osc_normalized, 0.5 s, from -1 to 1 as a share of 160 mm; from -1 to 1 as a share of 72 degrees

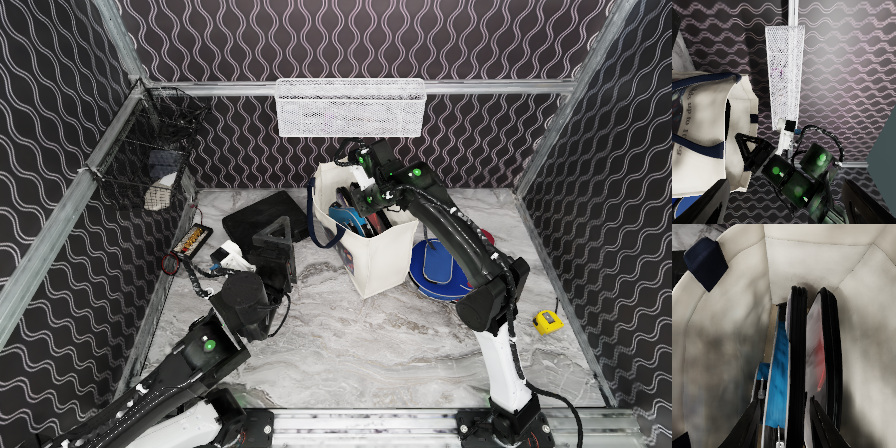R 457 -1 257, 55 26 -79, 48 -88 4, 36. L 263 160 366, 98 -21 -1, 1 -1 100, 83. Camera -137 62 892, 63 0 -77, 0 -100 0

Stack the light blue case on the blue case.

[0.034, 0.039, -0.031, 0.008, -0.002, -0.009, 0.24, 0.000, 0.000, 0.000, 0.000, 0.000, 0.000, -0.74]
